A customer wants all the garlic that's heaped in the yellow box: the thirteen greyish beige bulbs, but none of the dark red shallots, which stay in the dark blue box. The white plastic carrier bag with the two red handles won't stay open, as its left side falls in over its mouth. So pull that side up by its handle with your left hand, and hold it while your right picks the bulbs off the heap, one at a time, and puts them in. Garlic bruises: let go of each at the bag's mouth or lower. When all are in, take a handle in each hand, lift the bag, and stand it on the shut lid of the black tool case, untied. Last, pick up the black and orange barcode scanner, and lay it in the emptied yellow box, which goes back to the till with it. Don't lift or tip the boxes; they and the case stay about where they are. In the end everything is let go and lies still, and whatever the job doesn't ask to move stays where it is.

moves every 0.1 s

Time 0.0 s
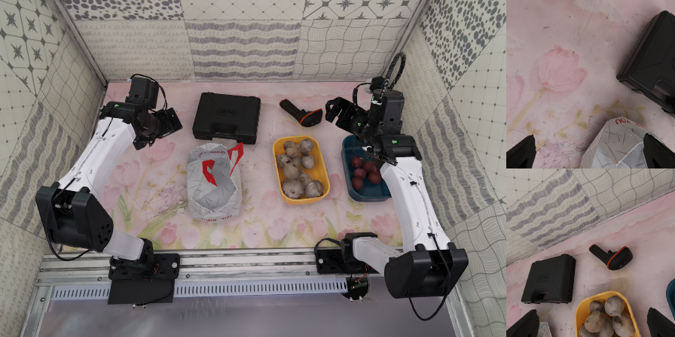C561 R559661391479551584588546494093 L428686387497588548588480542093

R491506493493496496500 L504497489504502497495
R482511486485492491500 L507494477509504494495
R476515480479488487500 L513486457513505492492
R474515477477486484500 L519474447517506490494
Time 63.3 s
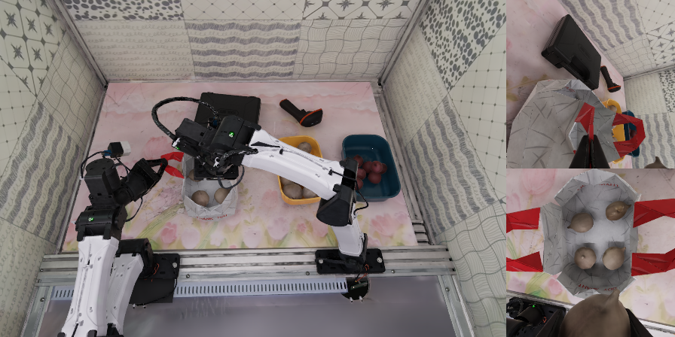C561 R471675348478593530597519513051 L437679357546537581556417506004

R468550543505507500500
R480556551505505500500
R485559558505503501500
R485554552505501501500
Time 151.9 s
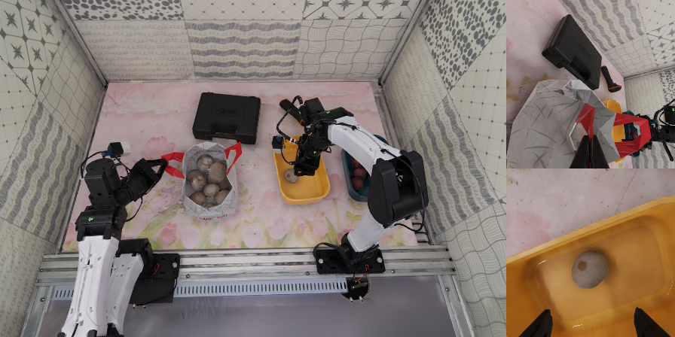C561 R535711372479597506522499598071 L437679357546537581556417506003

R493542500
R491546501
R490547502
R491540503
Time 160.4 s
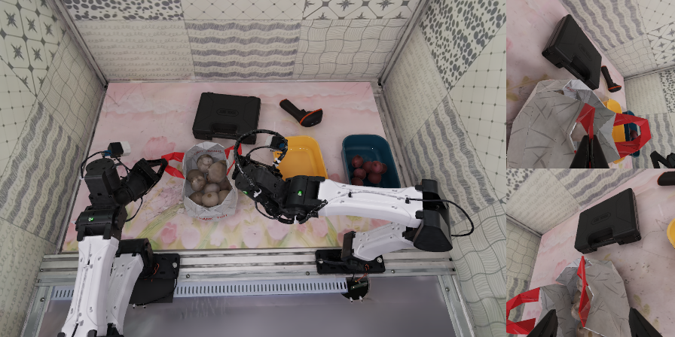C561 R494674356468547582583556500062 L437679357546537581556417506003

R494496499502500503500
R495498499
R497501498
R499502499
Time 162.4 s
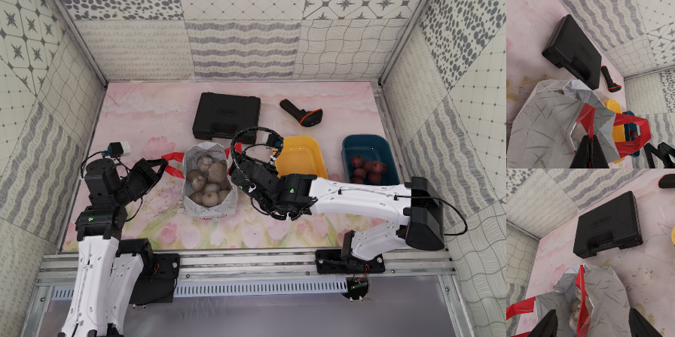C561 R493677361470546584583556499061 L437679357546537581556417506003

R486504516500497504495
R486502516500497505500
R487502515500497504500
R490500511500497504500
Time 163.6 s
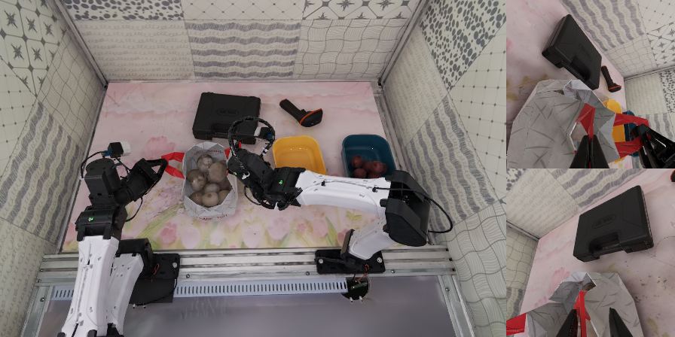C561 R488681369468546583582557500018 L437679357546537581556417506003

R495495503500498503471
R496496503500498502491
R501500503
R501500502
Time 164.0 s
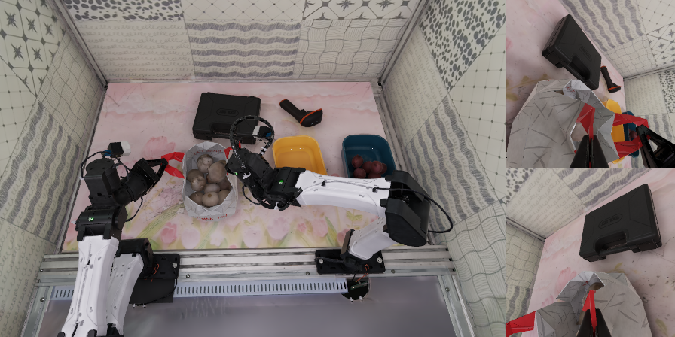C561 R486680369465544583580560502004 L437679357546537581555417506003

R501501502
R501501502
R501501502
R501500501
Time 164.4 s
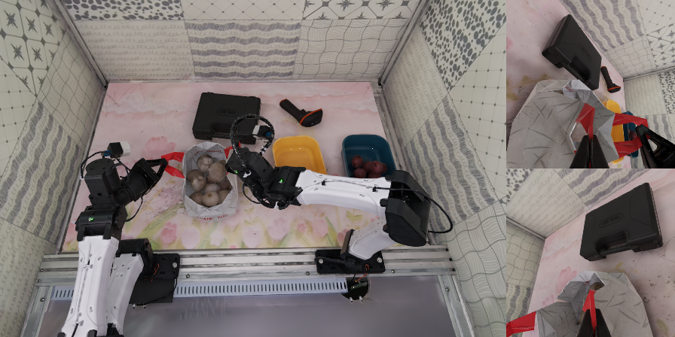C561 R486680369465544582580560502004 L437679357546537581555417507003

hold
hold
hold
hold
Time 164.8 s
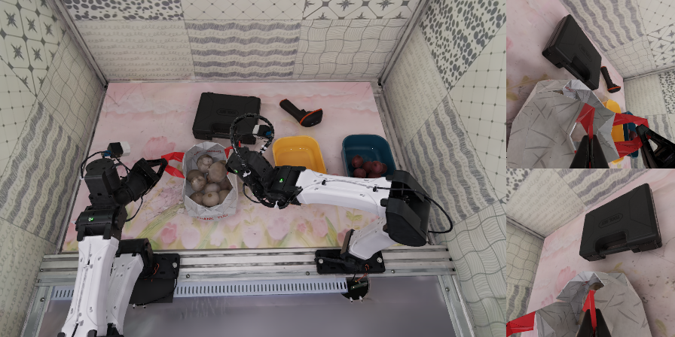C561 R486680369465545582580559502004 L437679357546537581555417507003

R502494500 L500493500
R502487500 L500486500
R503472500 L500466500
R503459499 L500446499
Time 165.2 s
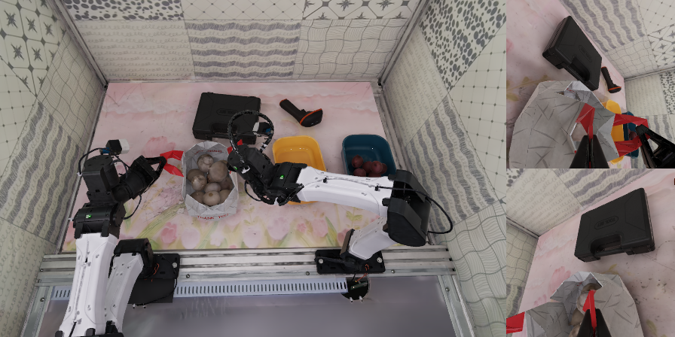C561 R488679370469549582585553501004 L437675358545539580556418509003

R501445498501501506497 L501433498
R498431498503501511497 L501427498504501500497
R496422499504501515497 L502434498505501500497
R497419498504501515497 L502444497505501500497
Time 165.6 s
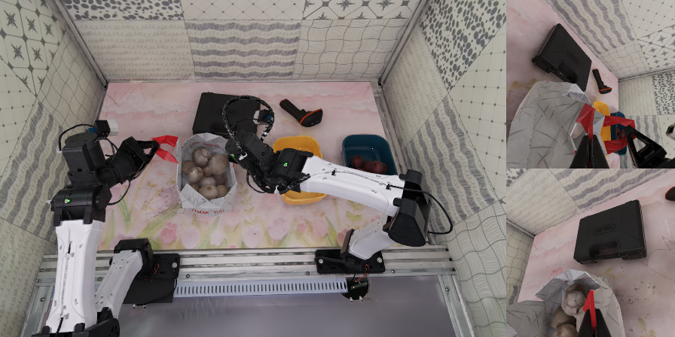C561 R489667370471551581587549501004 L436657358545541580556418510003

R498426498504501514497 L502464497504501500497
R500434497503501513497 L502478497504501499497
R498452497503501513497 L502487497503501499497
R495466498503501512497 L502489498503501499497
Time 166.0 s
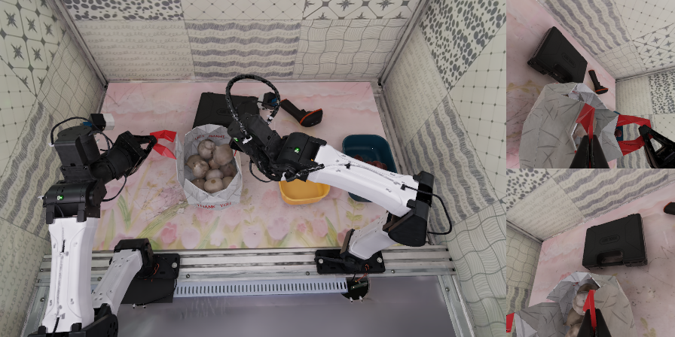C561 R491655370471551581587549500004 L437653358545541579556418510003

R492474498503500513497 L502488499503501499497
R490472499504500515497 L502487499504501499497
R489469500505500516497 L502485500505500499497
R489468500505501517497 L502486500505500500497
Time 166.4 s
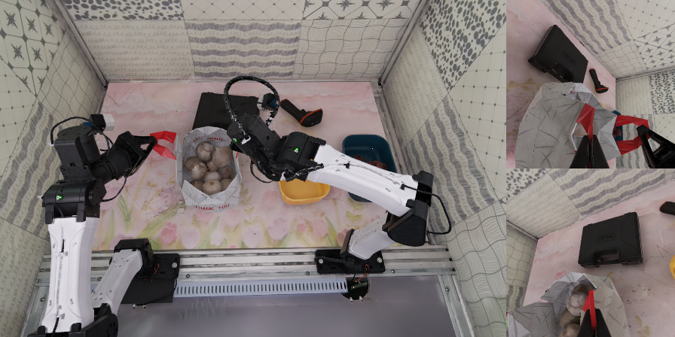C561 R492656370472552580588547500004 L437653358545541579556418511003

R489469500505501517497 L502488500505501500497
R490471500505501516497 L501490501505501500497
R493475501504501513497 L501493501504501500497
R496480501504501510497 L501495500
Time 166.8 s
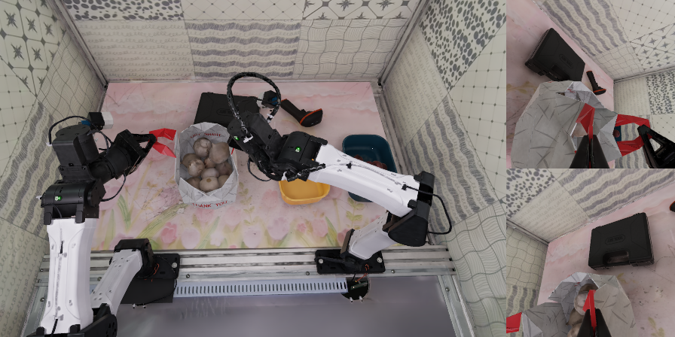C561 R490652370468549581584554501004 L437651358545539580556417508003

R498484501503501507497 L501497500
R499489501502501505497
R500494501
R500498501
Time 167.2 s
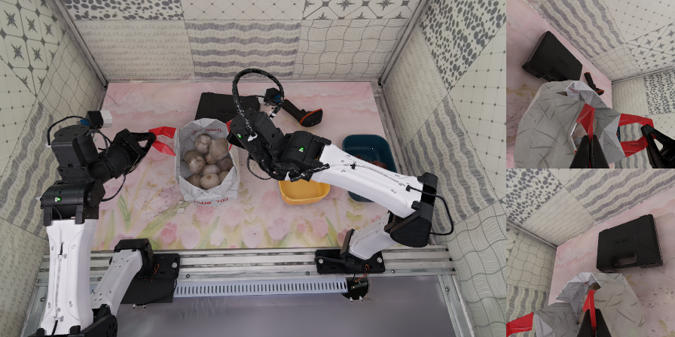C561 R489649370466546582581559501004 L437650358546537581556417506003

L500502499
L500503499
L500503499
L501503499
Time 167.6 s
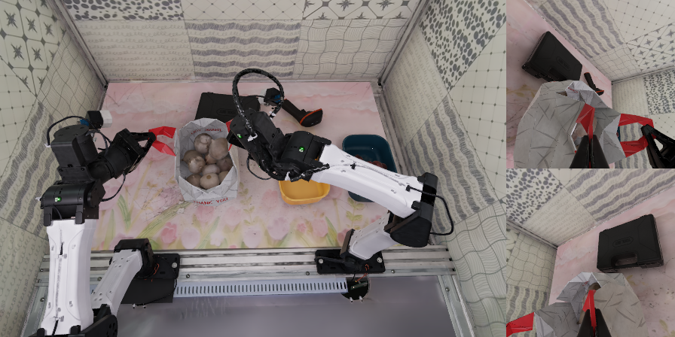C561 R489649370466545582581559501004 L437650358546537581556417506003

L501503499
L501503499
L501503499
L501503499
L501503499
L501503499
L500502499
R502500510 L502503509
R504500520 L504502519
R506499537 L507502536
R508499550 L509500548
R506499560 L510498556
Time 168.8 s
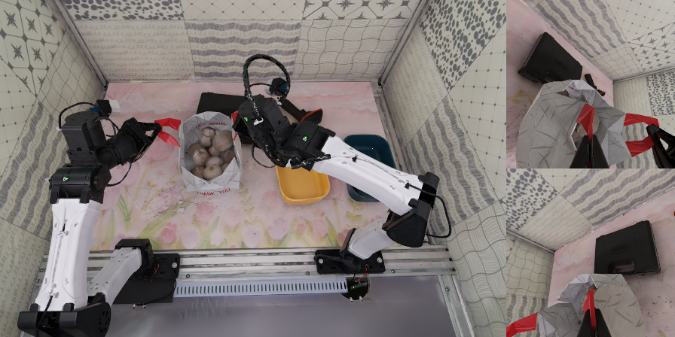C561 R493649380468547582581559498004 L439652369547539579557418506003

R502499563502498499497 L509495558
R500498564502497499497 L508492557501497498497
R500497565503496500497 L508490557502496498497
R501497566503496501497 L509491557502496498497
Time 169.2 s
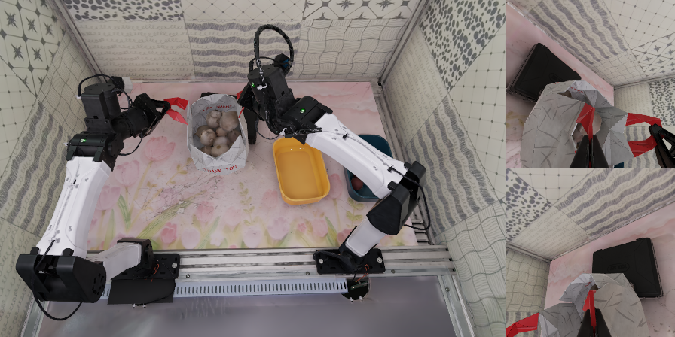C561 R495649398468548582581558498004 L442653388547539579557418507003

R503498566503497501497 L509492556502497499497
R504498566502497500497 L509492557501497499497
R505499566502498500497 L510492557
R507502566 L511493556
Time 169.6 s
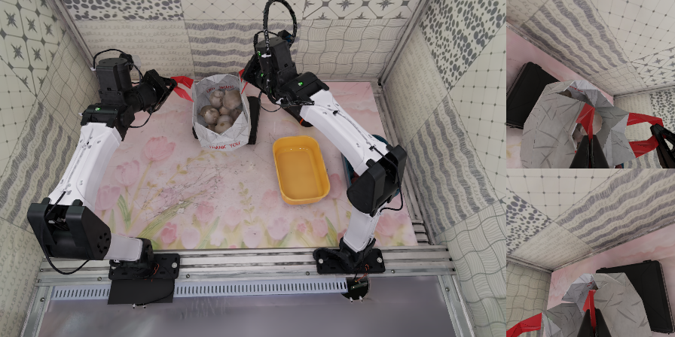C561 R496647418466546582580560499004 L444651407546538580557418506003

R509506565 L512496554
R509518557 L511505549
R509529549 L511511544
R507537533 L509518529498499499497
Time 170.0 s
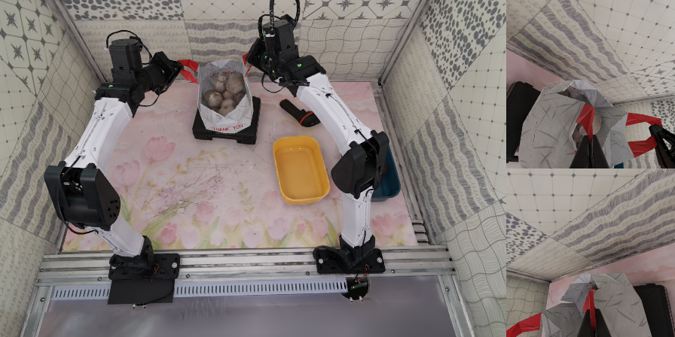C561 R499648433466545583580560500004 L446652422546538580557418505003

R503537522 L507520518
R499533513 L503519509
R498532510 L502520505
R499528507 L502522503
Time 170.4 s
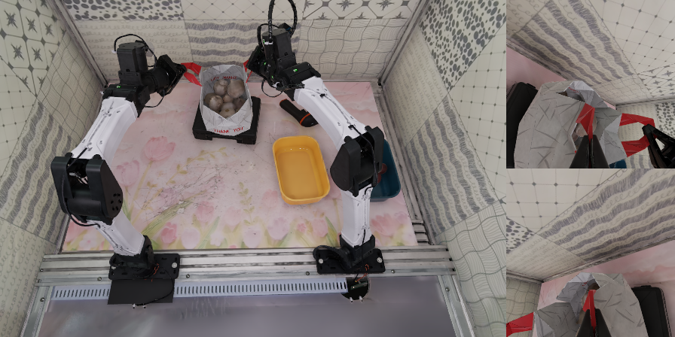C561 R499659437467547582581559499004 L446659425546539580557418507003

R501521505 L503518503
R503512505 L503512502
R503507504 L503508503
R504506503 L503507502
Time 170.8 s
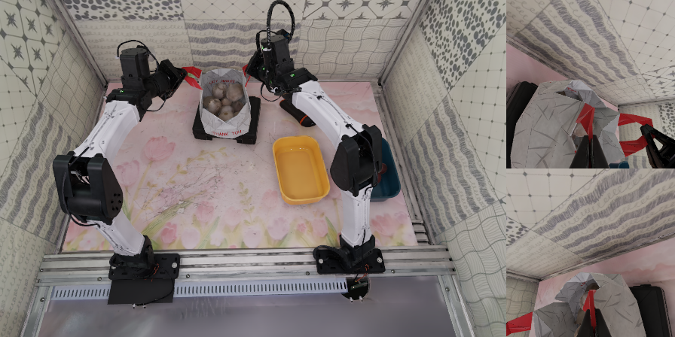C561 R498663438466547582581559500004 L446662426546538580557418507003

R505505502 L503506501
R505505502 L503506501
R505505501 L504506500
R505505501 L503505500
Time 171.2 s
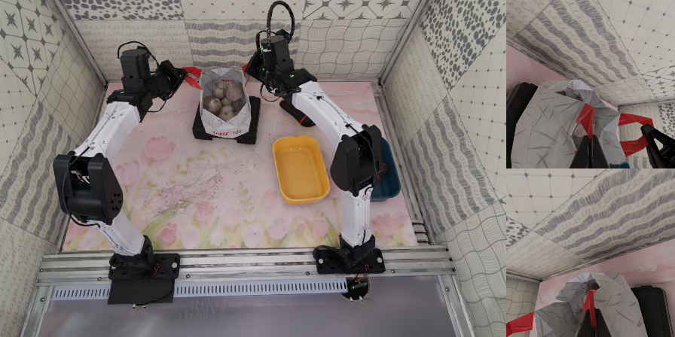C561 R498663438466546582580559501004 L446663426546538581557418506003

R506505501 L503504500
R505505501 L503503500
R505504501 L502503500
R504504501 L501504500
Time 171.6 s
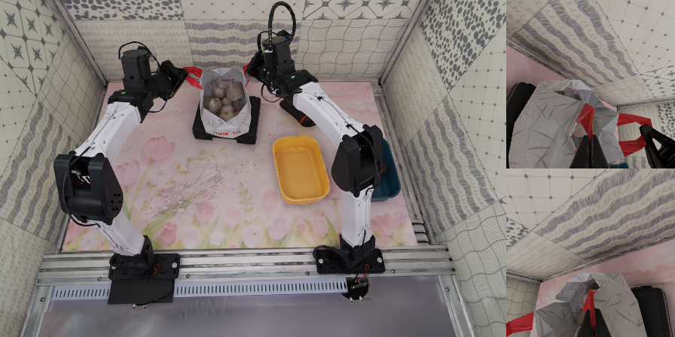C561 R499663438465545582580560501004 L447663426546537581556418506003

R503504501 L500504500
R502504501 L500504500
R501504501 L500504500
R501504501 L500504500
R501503500 L499504500
R501503500 L499504500
R501503501 L499504500
R501508502 L499508501
R501513503 L499511502
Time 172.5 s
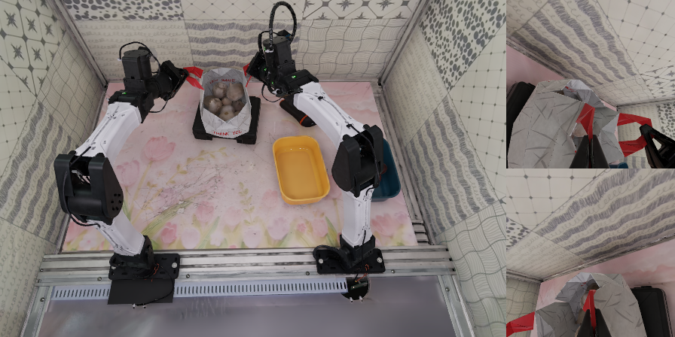C561 R499663438465545582580560501004 L447663426546537581556418506003

R501515503 L499512502
R502516503 L499512502
R502515503499500498540 L499511501498499500540
R502515503498500497540 L498510501498499500540
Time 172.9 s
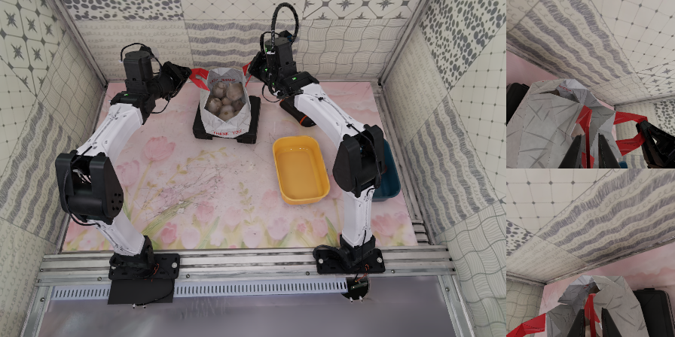C561 R500662440465541584578563501028 L450662426550532581555417499028

R500516500497499496528 L494514501495497501529
R491521493494496495500 L485523502491494502500
R486524490493495495500 L481528502488492502500
R484525488493494495500 L480529502488491502500
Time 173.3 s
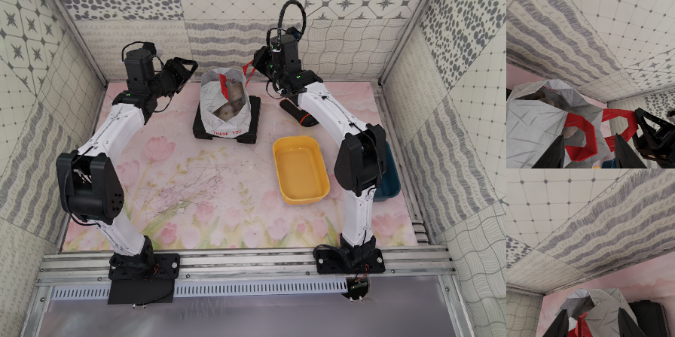C561 R504661442468539586577563500043 L453659426553528580555417493044

R485525489493494495500 L481529502488491502500
R488524491493495495500 L483528501488492502500
R496515486494496496500 L481523492489493502500
R504506481496498497500 L482515483490496501500
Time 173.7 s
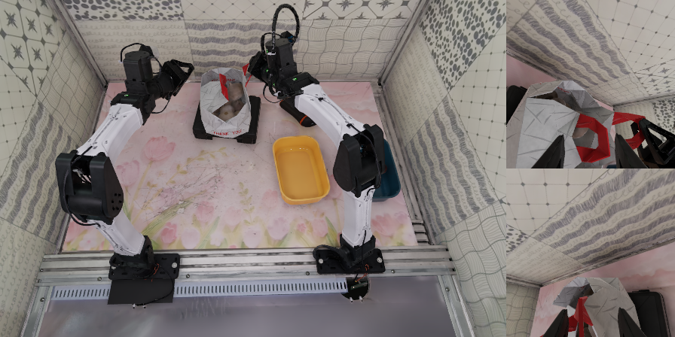C561 R501664439466543584579561500043 L449662427549532581556417500044

R523494467497499498500 L480503470493498500500
R539475454 L478483460
R559466465502494497500 L476472453
R573469484502490493500 L477472452
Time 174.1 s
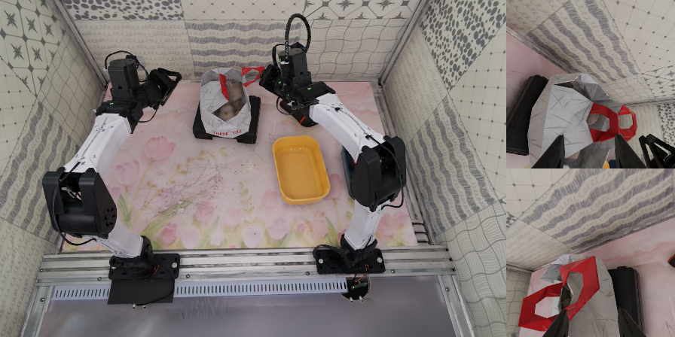C561 R513664427466549580582557500043 L439661416544537582556417507044

R581489504498485486500 L478484452500503500500
R578515508491480479500 L478495452498504501500
R563530507488474477514 L481501455498505501500
R554538507488471476514 L483501458498505500500
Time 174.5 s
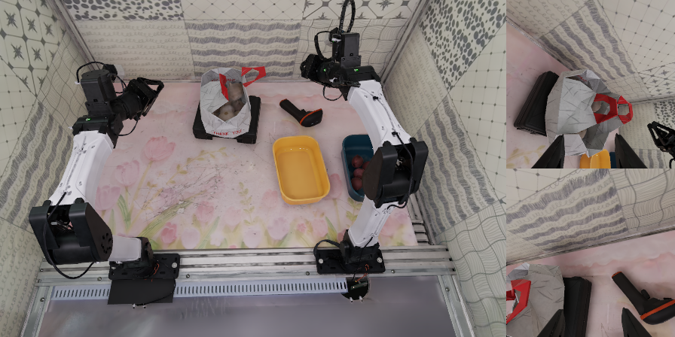C561 R542664434468559574591541507053 L430658403542537583556417508044

R528561503486470476516 L491500466499506500500
R506577501486470476510 L496500473499506500500
R486585500486471476515 L503500482499506500500
R480583503488472476510 L505501487499506500500
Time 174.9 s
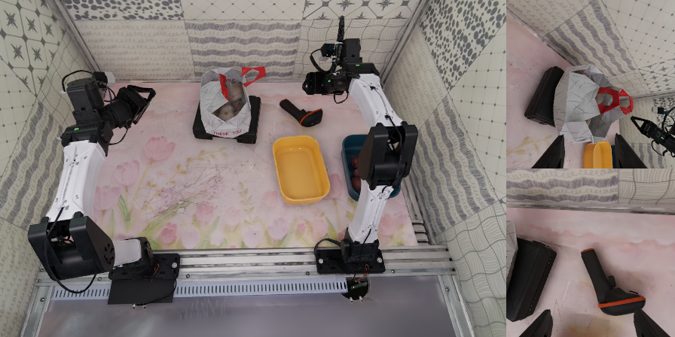C561 R546689435467577554594521527073 L426658397544537582556417508044

R482566504491474476507 L506500490500505500500
R489550506493476475500 L505499492500504500500
R497531505493477475500 L505499492500503500500
R501521503493478475500 L505497493501503500500
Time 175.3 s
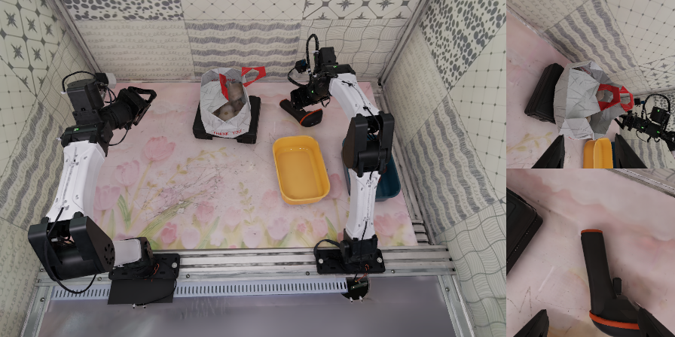C561 R540705437475588541587502550077 L427659396545538581556417508044

R504514498493484481500 L504497494
R506513492493491488500 L503498496
R507511490493496493500 L502500498
R506508493495499496500
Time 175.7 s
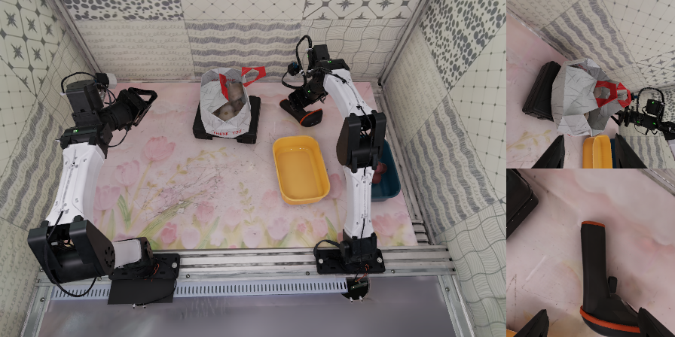C561 R541707436481592535581494559077 L428658395547537580556417506044

R504506497497500498500
R503506499
R502505500
R502504500
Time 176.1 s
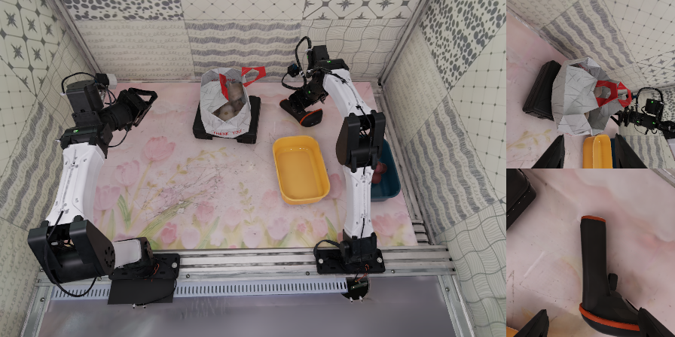C561 R541708436483593533580494559077 L428658395547537580556417506044

R501502500
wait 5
R498511505500499500500
R497522510
R495533515500498500500
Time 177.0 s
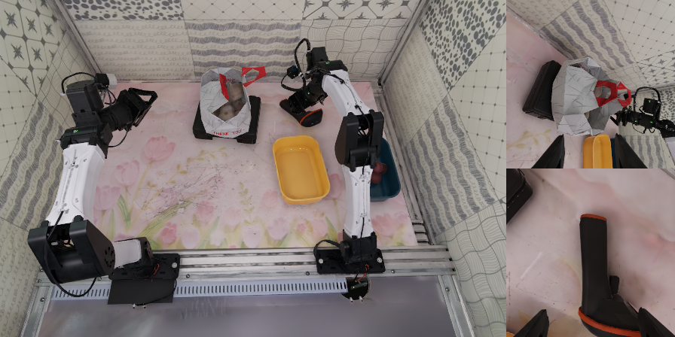C561 R541712436483593532580494560077 L428658395547537580556417506044

R494539518501497500500
R493537519502496500494
R492532519503496500494
R492523518504496501495
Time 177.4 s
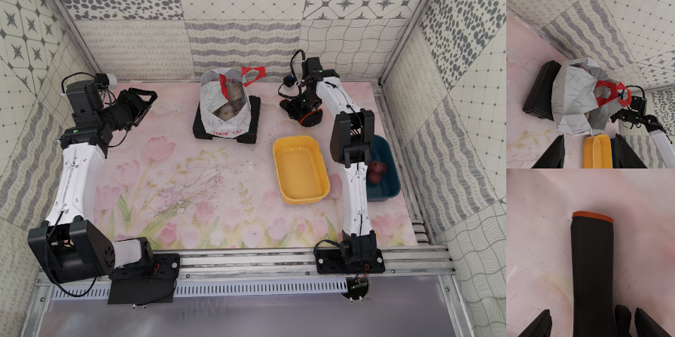C561 R540725440483594530579495561072 L428658395547537580556417506044

R492517516504496501500
R493510512503496501500
R493507510503497501500
R493504507502498501495
